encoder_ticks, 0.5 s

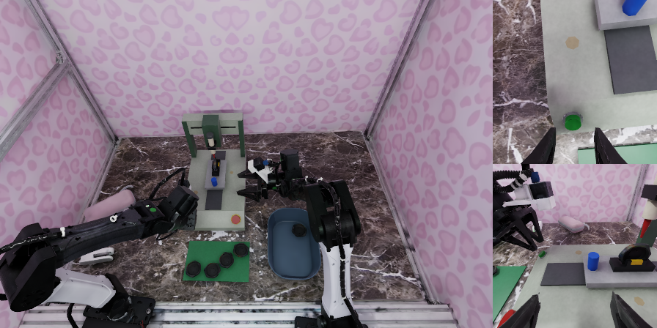R joints 17 125 74 16 -76 -33, 396 -10 126, -10 99 -13, 99 10 -2, 67. L joints -38 78 45 -30 -20 -33, 276 156 91, 53 0 -85, -1 -100 0, 39. Camera -123 -116 898, 62 10 -78, 12 -99 -3
2241,3465,2894,2229,1179,1674,67,1612,2931,2563,1703,1816,1671,39

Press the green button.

2241,3465,2894,2229,1179,1674,68,1622,2936,2521,1756,1831,1672,40
